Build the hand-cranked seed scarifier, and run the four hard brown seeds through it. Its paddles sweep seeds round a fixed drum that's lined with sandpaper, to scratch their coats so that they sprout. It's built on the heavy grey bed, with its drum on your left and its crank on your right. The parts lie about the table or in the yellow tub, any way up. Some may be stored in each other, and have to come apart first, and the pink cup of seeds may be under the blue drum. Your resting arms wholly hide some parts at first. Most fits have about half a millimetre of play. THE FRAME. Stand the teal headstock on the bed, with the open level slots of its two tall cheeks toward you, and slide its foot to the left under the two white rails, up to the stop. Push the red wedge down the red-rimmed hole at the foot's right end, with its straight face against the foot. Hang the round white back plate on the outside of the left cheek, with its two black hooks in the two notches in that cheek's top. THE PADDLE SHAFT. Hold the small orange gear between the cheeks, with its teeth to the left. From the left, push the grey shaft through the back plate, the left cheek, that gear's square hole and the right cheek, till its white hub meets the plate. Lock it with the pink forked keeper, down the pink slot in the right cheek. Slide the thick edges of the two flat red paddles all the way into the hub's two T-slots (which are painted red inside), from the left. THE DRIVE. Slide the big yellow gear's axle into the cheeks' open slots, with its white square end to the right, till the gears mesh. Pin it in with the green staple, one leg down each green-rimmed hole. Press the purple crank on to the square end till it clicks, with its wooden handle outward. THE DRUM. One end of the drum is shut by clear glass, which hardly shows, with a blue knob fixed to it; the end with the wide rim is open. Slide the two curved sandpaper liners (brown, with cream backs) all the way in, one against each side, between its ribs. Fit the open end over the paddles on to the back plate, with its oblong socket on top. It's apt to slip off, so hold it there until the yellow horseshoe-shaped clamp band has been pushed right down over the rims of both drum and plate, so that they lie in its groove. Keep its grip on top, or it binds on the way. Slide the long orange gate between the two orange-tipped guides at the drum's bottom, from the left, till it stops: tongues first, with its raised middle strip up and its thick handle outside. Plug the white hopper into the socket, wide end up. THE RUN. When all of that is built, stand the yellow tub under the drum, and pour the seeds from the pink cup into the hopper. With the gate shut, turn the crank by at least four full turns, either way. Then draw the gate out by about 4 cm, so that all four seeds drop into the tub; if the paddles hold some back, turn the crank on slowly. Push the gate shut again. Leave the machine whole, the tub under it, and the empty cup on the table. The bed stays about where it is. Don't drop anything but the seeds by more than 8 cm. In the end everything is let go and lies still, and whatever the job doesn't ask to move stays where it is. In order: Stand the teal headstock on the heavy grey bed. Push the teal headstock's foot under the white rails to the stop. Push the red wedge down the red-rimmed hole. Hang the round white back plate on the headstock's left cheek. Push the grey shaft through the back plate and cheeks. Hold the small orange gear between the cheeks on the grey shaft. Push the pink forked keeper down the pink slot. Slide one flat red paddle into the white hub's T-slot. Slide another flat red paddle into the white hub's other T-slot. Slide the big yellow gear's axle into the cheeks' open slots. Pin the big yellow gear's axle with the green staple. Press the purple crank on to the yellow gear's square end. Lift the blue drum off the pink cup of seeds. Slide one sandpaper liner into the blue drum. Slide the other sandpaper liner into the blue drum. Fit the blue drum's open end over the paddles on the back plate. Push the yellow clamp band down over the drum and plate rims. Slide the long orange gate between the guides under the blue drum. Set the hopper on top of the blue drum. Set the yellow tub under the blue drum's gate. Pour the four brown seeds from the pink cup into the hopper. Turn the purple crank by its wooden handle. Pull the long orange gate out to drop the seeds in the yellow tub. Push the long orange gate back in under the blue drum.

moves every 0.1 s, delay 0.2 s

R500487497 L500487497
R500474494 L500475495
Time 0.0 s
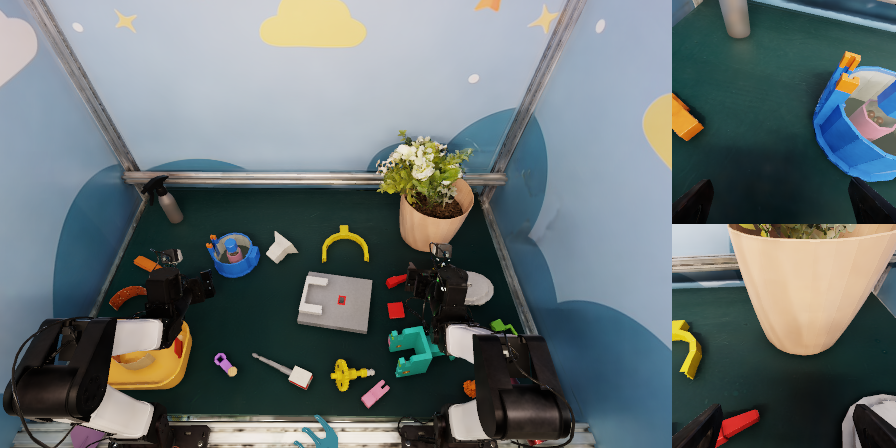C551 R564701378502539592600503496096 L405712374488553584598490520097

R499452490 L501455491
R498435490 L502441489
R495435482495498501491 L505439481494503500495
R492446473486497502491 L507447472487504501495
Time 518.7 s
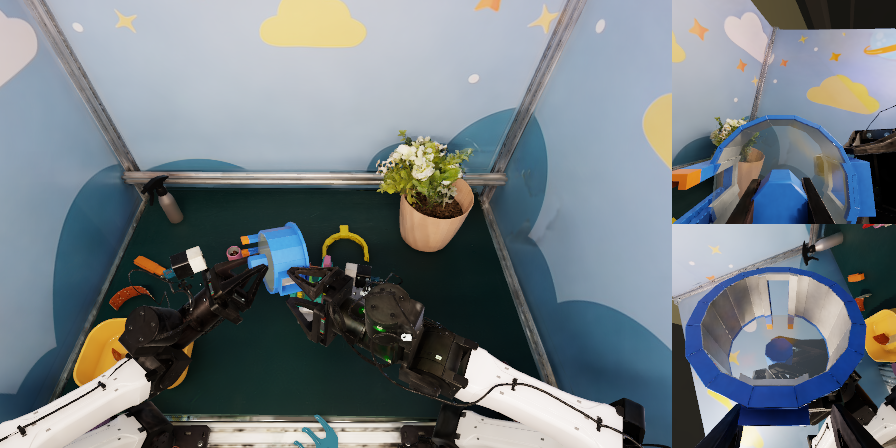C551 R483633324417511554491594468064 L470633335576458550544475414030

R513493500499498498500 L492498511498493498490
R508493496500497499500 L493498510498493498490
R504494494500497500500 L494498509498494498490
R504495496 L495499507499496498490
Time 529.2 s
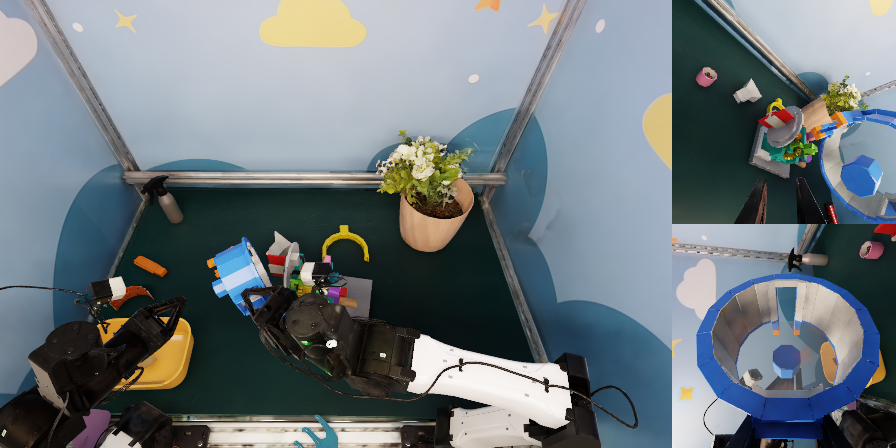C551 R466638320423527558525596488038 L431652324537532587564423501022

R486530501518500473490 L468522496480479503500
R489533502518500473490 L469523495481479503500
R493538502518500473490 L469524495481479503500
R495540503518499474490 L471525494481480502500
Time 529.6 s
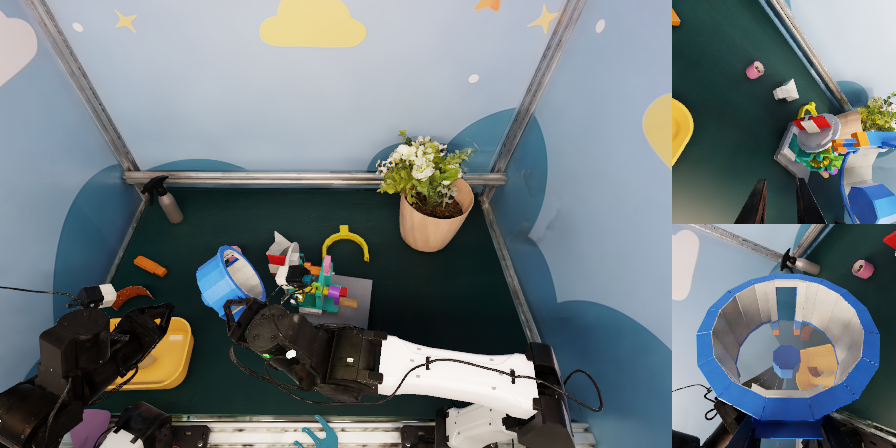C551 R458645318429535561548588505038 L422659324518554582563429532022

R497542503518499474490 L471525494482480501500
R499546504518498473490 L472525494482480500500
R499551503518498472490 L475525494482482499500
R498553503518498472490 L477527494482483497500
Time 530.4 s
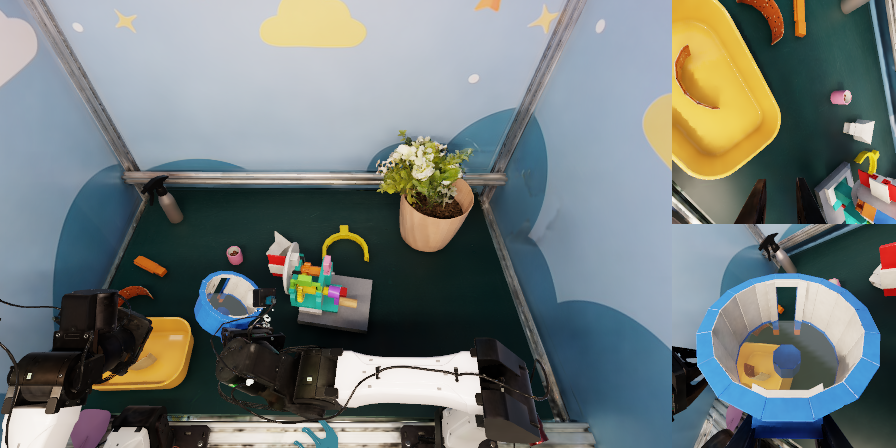C551 R454665318440545566577556531038 L406675322489580559541450576022

R502548503518497473490 L480530492482483493500
R503549503518497473490 L481529492483483492500
R503552503518497473490 L481529492483482492500
R504555503517496474490 L482528492484483491500
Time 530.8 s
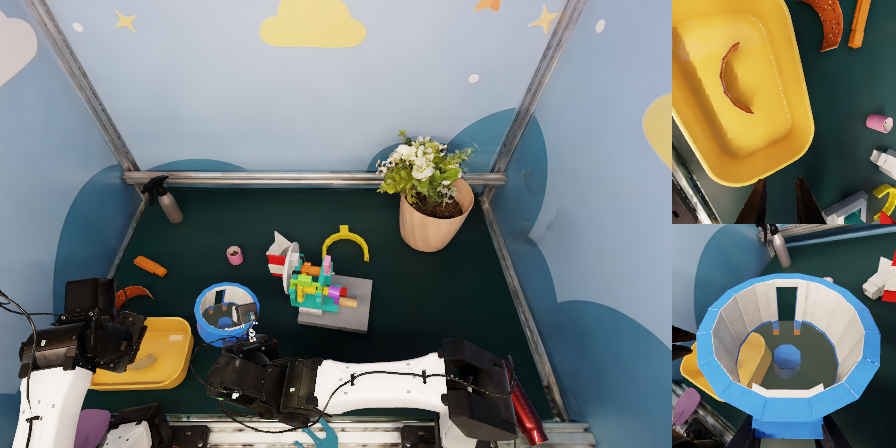C551 R451678317446548569584531544038 L399685320485592537521466592022

R506542504514498480490 L489519495489488494500
R508540504511500485490 L489517495491488494500
R508535504508502491490 L490515496492489494500
R508537504507503493490 L488516495491488494500
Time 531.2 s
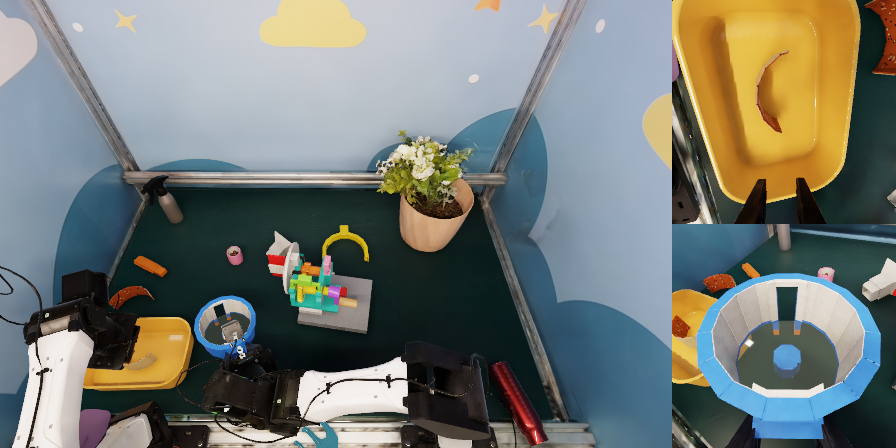C551 R450690317451551571585510552038 L393693319488597520503481598022

R510539503506503493490 L489517496491488494500
R510535503505503494490 L490515496492490494500
R510529503505503495490 L492513495493490494500
R509524503505503495490 L493511495493492495500
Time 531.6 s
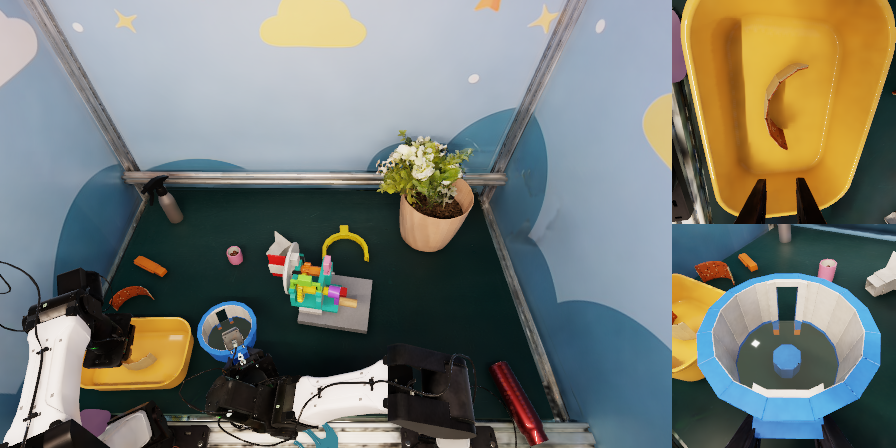C551 R450698317452550572585505553038 L389697319491599512492488599022

R510522503505504495490 L495509496494493496500
R511520503505504494490 L496508496495494496500
R513518502504504494490 L495507497495493496500
R513517502504503493490 L495507496495493496500
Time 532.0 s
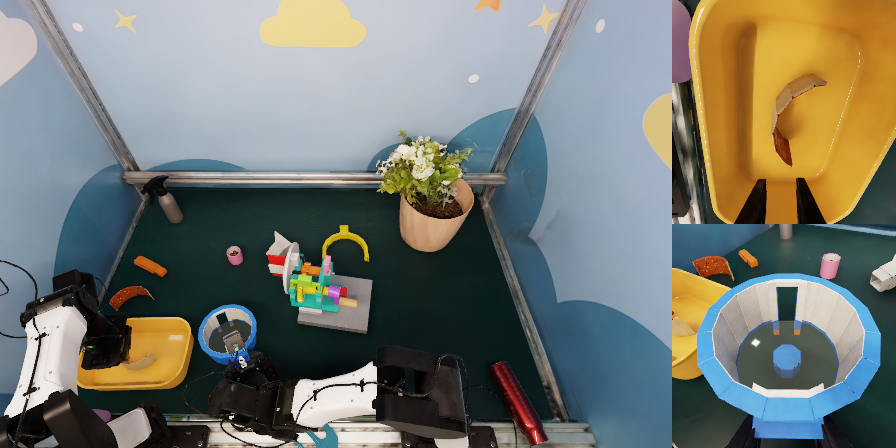C551 R449702318451549572584506553038 L387701318496600504483495598022

R514516502504503493490 L495507497495494496500
R514516502504503493490 L497503497497495498500
R514517502504503493490 L498500498498497499500
R512515502504503494490 L500499498498498499500
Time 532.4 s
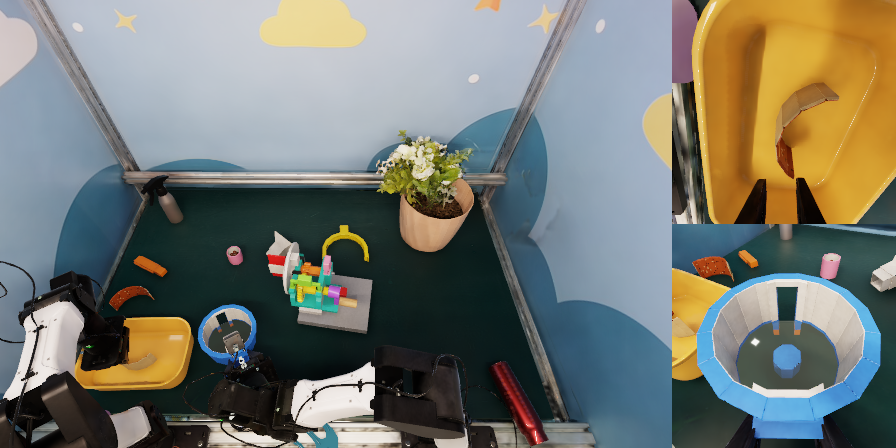C551 R449702318451549572584506553038 L385703318499600501478499598022

R508510502503503496490 L500499498498498499500
R504503502502502498490 L500499498498498499500
R501498501 L500499498
R500498501 L500499498
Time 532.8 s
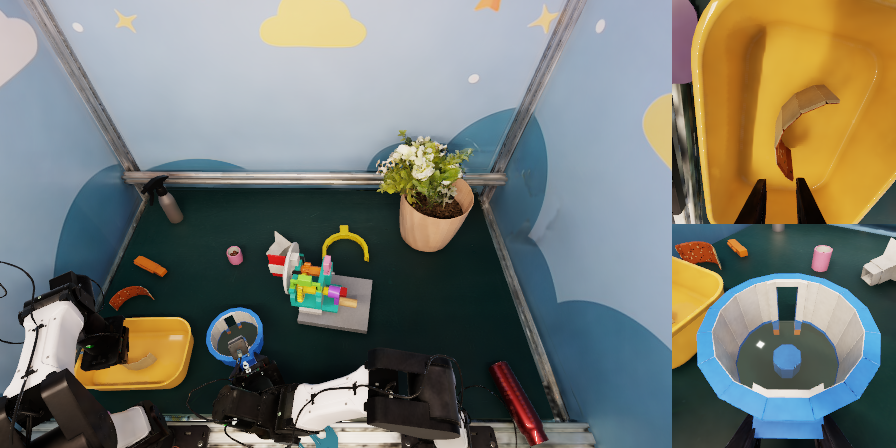C551 R452707318455549575586499552038 L385704318499600501477499597022

L500498498
L500498498
L500498498
L500499498
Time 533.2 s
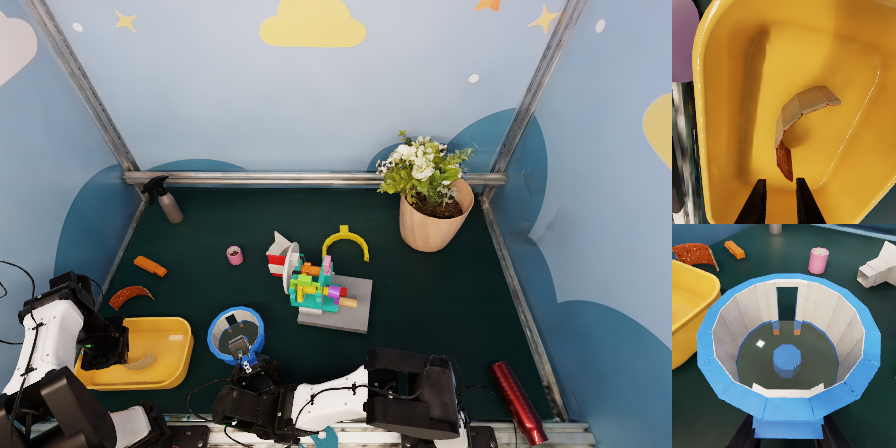C551 R452707318456549576586499551038 L385704318500600500476500597022

L500500498
hold
hold
hold
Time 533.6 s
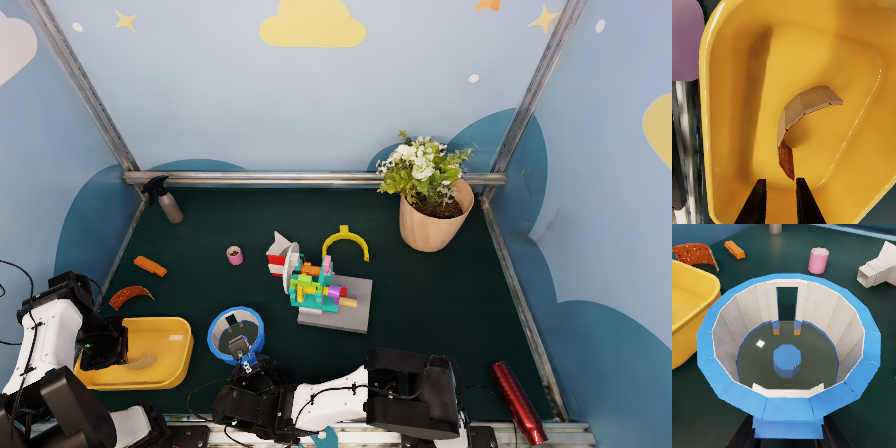C551 R452707318456549576586499551038 L385704318500600499475501597022

hold
R499502499
R499505499
R499507499
R498510499
R498512499
R498511499499500502490
R498510499
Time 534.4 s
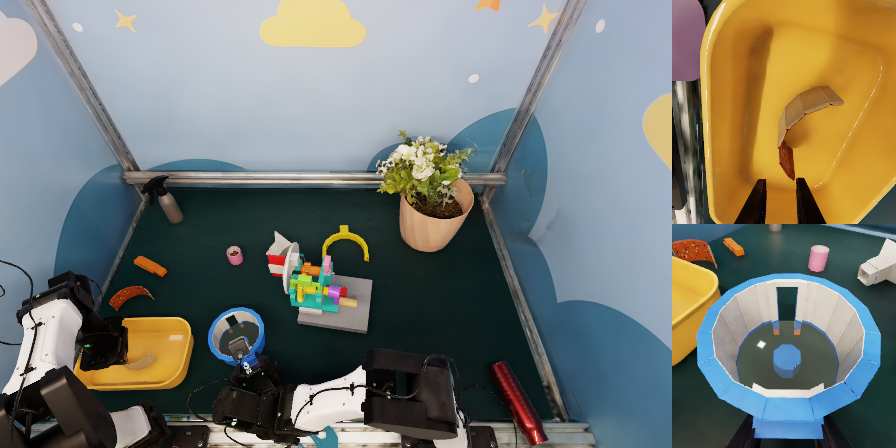C551 R452708318457549576586498551038 L385704318500600499475501597022

R499511499
R499512499
R501511499
R502509499
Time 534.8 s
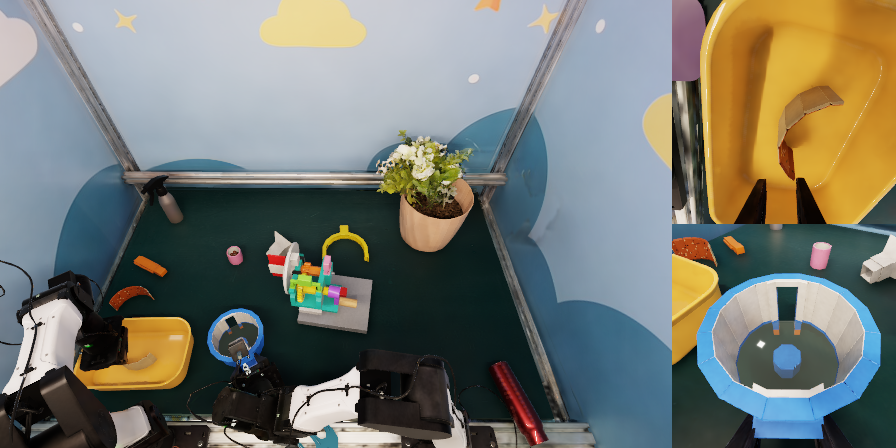C551 R452710318456549576586498551038 L385704318500600499475501597022

R502507499
R502507499
R503507499
R503507499
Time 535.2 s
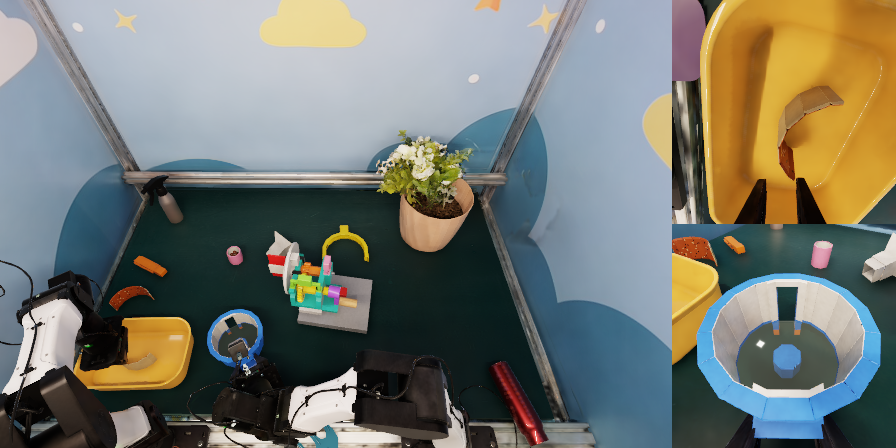C551 R451711318456548576586499551038 L385704318500600499475501597022

R502506499
R500503499
R500502499
R500502499
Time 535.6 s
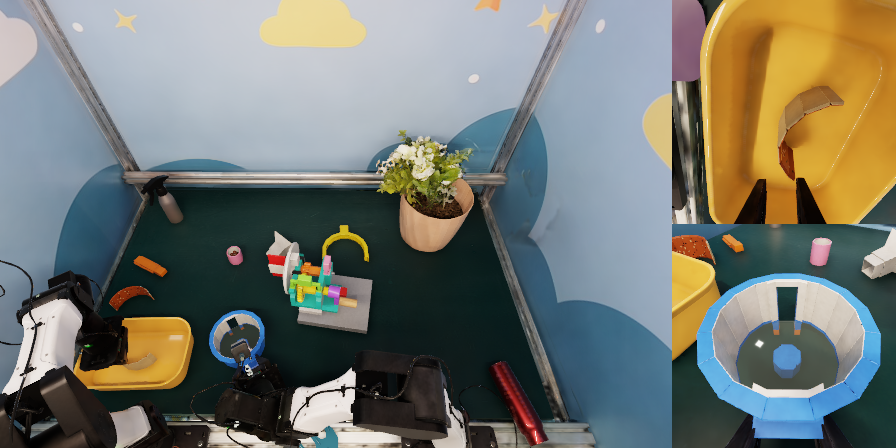C551 R452712318456548576586500550038 L385704318500600499475501597022

R500502499
R500502499
R500502499
R500502499
R500502499
R500502499
R500502499
R500502499
R500502499
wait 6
L503509501
L505517501
L504516501
L503515503501499500500
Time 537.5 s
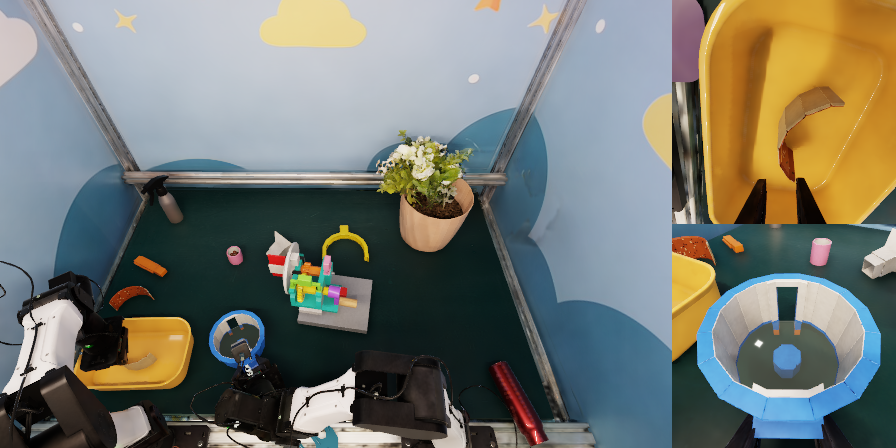C551 R452712318456548576586500550038 L385704318500600499475501597022

L501513506
L503515504502499500500
L503513504
L502509505
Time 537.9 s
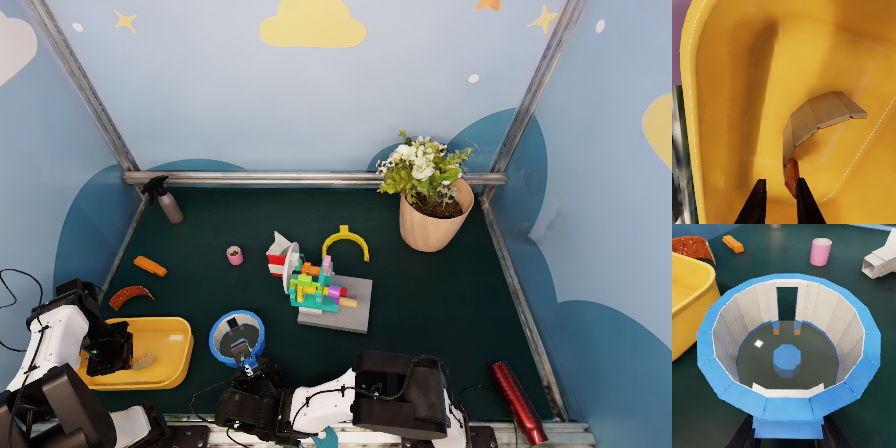C551 R452712318456548576586500550038 L386710317500600498475502597022

L502508506
L502509505
L503511503
L503511503
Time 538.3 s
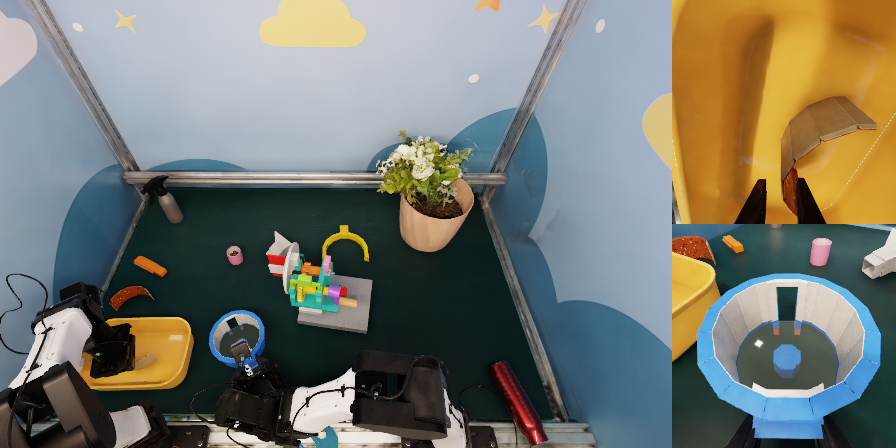C551 R452712318456548576586500550038 L385712317500600500475500597022

L503508503
L503505503
L503503503
L503502503
